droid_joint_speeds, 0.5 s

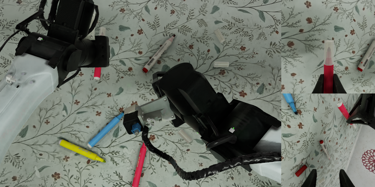R joints 37 86 56 -21 8 -76, 329 -83 141, 61 27 -75, 71 24 66, 35. L joints -28 125 98 -37 5 -19, 453 40 78, 35 -29 -89, -24 -95 21, 14. Camera 154 -6 750, 26 -5 -97, -17 -99 0

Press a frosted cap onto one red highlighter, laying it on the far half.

[-0.04, 0.18, 0.29, -0.42, 0.09, 0.35, 0.61, -0.02, 0.48, 0.51, -0.14, -0.32, -0.14, 1.00]
